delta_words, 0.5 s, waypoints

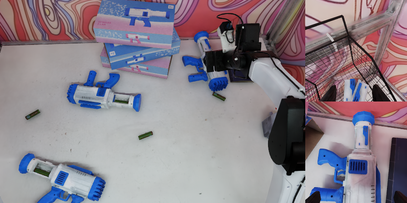R 240 683 558, -18 74 65, 97 3 24, 92. L -527 419 494, -78 39 49, 53 1 84, 47. Camera 795, 1 87 49, 100 -2 0

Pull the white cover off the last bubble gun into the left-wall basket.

R right 10 down 29 away 9 tipnear 2 cw 2 tipright 2 open 1 L left 1 up 1 near 4 tipaway 0 open 1
